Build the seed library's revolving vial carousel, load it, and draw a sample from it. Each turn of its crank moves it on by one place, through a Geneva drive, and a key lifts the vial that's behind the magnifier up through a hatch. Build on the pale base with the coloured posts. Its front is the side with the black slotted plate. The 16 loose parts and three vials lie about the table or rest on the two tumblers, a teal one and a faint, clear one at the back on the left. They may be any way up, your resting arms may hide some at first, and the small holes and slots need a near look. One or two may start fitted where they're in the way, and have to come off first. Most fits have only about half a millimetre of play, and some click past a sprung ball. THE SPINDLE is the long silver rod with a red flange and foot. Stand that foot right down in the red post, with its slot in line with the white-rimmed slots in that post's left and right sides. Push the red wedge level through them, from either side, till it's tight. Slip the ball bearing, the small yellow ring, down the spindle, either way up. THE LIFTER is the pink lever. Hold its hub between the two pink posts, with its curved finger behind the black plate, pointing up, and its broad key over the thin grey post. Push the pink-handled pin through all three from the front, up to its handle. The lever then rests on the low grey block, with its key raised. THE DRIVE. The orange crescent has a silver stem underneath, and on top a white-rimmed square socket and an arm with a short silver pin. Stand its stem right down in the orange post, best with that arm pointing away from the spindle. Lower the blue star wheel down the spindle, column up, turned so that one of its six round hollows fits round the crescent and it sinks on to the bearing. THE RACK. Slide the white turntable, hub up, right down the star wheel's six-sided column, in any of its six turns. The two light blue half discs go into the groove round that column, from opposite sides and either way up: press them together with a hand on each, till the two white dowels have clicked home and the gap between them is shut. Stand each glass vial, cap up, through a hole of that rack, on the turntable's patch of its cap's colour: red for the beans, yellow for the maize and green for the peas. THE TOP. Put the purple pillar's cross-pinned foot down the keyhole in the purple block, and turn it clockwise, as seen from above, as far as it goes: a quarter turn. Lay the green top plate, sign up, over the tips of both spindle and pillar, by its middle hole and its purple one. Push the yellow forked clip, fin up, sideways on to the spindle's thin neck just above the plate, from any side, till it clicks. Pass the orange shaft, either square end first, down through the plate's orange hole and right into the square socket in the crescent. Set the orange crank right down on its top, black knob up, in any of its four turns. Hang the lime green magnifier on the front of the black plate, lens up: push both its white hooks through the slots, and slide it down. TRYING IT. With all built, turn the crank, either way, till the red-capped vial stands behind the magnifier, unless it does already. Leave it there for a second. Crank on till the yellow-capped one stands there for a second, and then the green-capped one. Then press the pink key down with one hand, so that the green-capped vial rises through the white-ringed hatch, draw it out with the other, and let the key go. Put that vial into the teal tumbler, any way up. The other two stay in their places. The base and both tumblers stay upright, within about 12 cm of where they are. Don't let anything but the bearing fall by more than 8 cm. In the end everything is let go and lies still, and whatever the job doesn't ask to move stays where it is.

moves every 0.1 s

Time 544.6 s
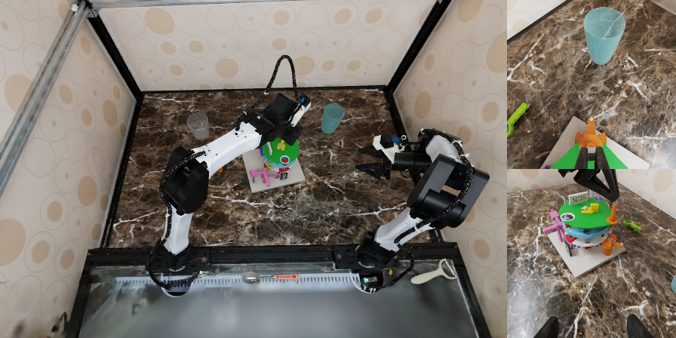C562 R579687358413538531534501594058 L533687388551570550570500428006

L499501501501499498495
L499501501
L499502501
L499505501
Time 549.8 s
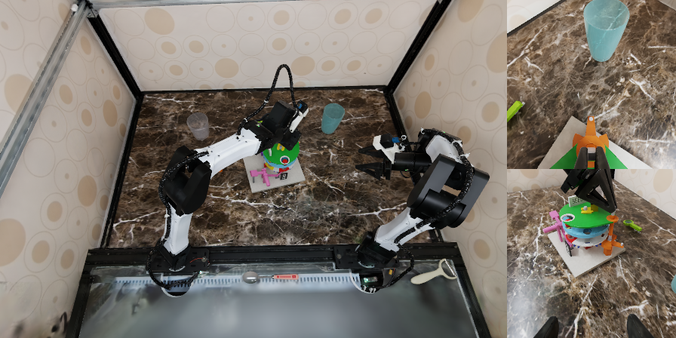C562 R579687358413538531534501594058 L533693387552568551570500429006

L501507500
L500507501
L500507501
L500507500
L500500500
L500500500500500500495
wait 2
L500502500
L499503500
L499505500
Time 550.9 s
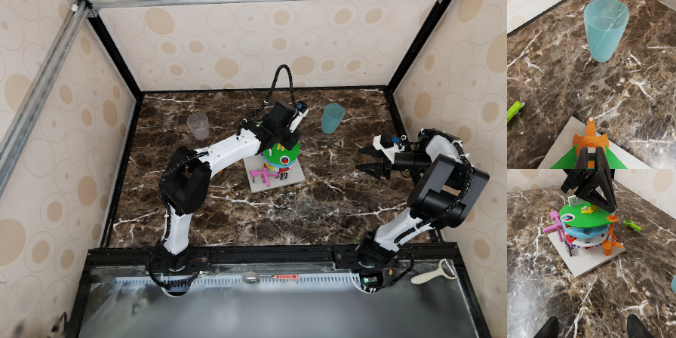C562 R579687358413538531534501594058 L533693387553568551570500429006

L499506499
L499508500
L499509500
L499509500
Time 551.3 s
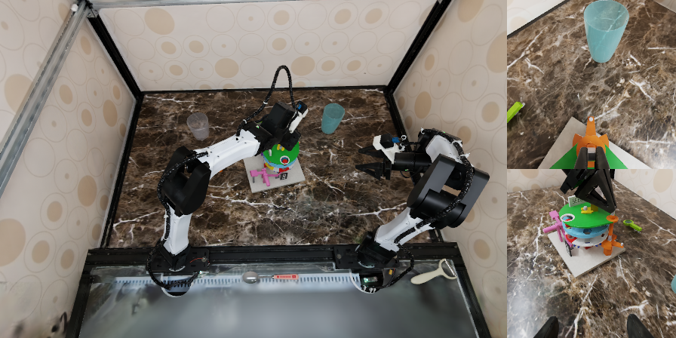C562 R579687358413538531534501594058 L533693387553567552570500429006

L499509500
L499509500
L499509500
L499509500
L499509500
L499509500
L499509500
L499506500
L500502500500500500495
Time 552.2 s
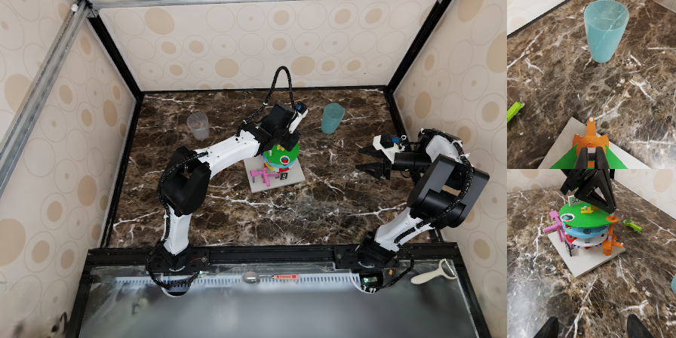C562 R579687358413538531534501594058 L533694387553567552570500429006

L500501500500500500514
L500501500500500500513
L500501500500500500510
hold
